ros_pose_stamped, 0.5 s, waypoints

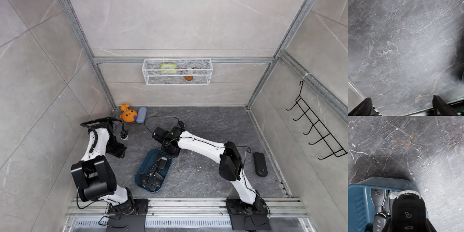R 256 95 117, 19 9 -98, -32 -94 -15, 33. L 244 394 126, -1 1 -100, -38 -92 0, 68. Camera -118 71 887, 65 0 -76, 0 -100 0
right_pose: {position: {x: 0.2559, y: 0.0948, z: 0.1173}, orientation: {x: -0.980, y: 0.169, z: -0.087, w: 0.060}}
right_gripper: {position: 0.0331}
left_pose: {position: {x: 0.2435, y: 0.3940, z: 0.1260}, orientation: {x: -0.981, y: 0.196, z: 0.007, w: 0.002}}
left_gripper: {position: 0.0676}

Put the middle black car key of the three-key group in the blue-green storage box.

right_pose: {position: {x: 0.2352, y: 0.1282, z: 0.0621}, orientation: {x: -0.976, y: 0.191, z: -0.095, w: 0.048}}
right_gripper: {position: 0.0116}
left_pose: {position: {x: 0.2436, y: 0.3939, z: 0.1260}, orientation: {x: -0.981, y: 0.196, z: 0.008, w: 0.001}}
left_gripper: {position: 0.0680}
